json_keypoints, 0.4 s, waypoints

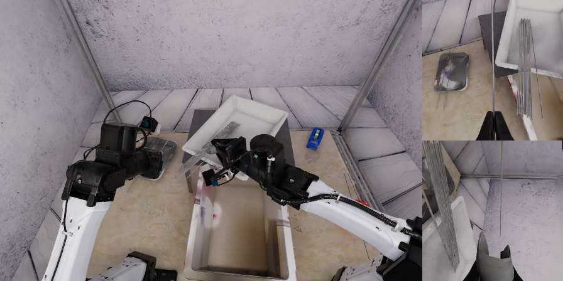R 292 87 378, 63 75 -17, 10 13 99, 21. L 245 251 369, 73 -20 -66, -26 -97 1, 2. Camera -150 43 883, 67 9 -74, 9 -100 -4
{"right": {"points": [216.1, -3.5, 398.0, 290.1, 84.4, 357.9, 294.3, 89.8, 398.3]}, "left": {"points": [157.7, 275.5, 448.0, 242.2, 240.9, 369.4, 247.8, 261.7, 369.2]}}

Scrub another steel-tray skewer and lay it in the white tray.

{"right": {"points": [216.1, -3.5, 398.2, 290.2, 84.6, 359.5, 294.1, 89.6, 397.0]}, "left": {"points": [143.8, 244.9, 453.6, 222.3, 199.2, 374.6, 230.3, 217.5, 374.4]}}
